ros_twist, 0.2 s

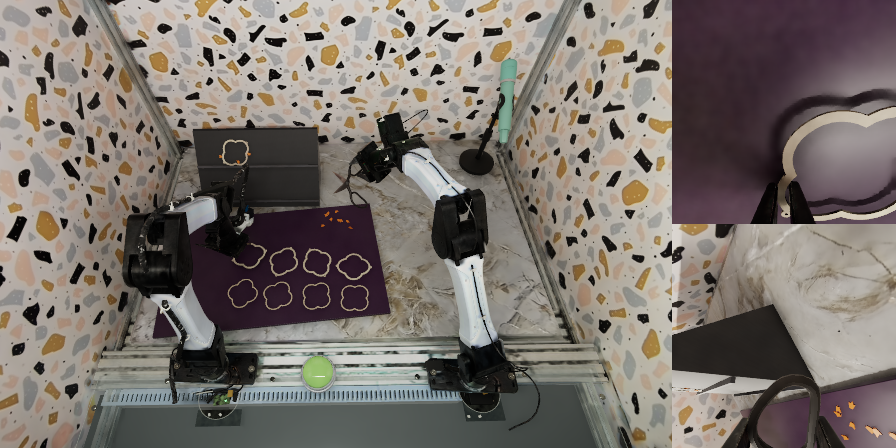R 542 -33 141, 40 58 -71, -46 -54 -70, 39. L 307 315 29, 4 0 -100, -36 -93 -2, 7. Camera -199 -11 928, 56 4 -82, 3 -100 -2

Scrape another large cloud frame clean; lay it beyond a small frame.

right_twist: {linear: {x: 0.000, y: 0.000, z: 0.000}, angular: {x: 0.00, y: 0.00, z: 0.00}}
right_gripper: {position: 0.000}
left_twist: {linear: {x: 0.002, y: 0.000, z: 0.002}, angular: {x: 0.00, y: 0.00, z: 0.00}}
left_gripper: {position: 0.000}
